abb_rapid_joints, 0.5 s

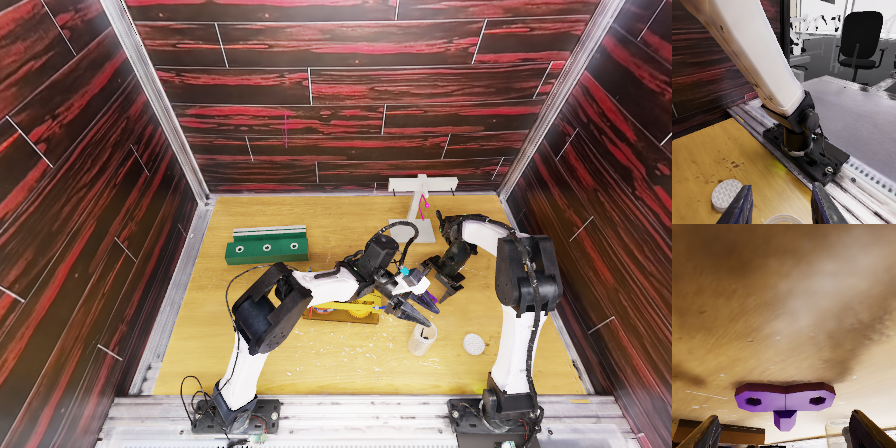R joints 5 121 84 -69 -22 52, 318 -215 32, -28 35 -89, -78 -63 0, 80. L joints -50 118 75 17 80 26, 170 -148 190, -65 -76 -8, -76 65 -1, 33. Camera -124 62 885, 63 0 -77, 0 -100 -1
T_ROB_R: MoveAbsJ [4.9,121.5,84.1,-69.2,-21.8,52.5], vmax, fine, tool0;
T_ROB_R: g_MoveTo 79.9;
T_ROB_L: MoveAbsJ [-49.7,117.5,74.6,16.7,79.8,26.2], vmax, fine, tool0;
T_ROB_L: g_MoveTo 33.3;

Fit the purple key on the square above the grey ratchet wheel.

T_ROB_R: MoveAbsJ [5.3,122.2,81.4,-65.6,-22.2,53.2], vmax, fine, tool0;
T_ROB_R: g_MoveTo 79.6;
T_ROB_L: MoveAbsJ [-49.7,117.7,74.6,16.7,79.8,26.2], vmax, fine, tool0;
T_ROB_L: g_MoveTo 34.1;
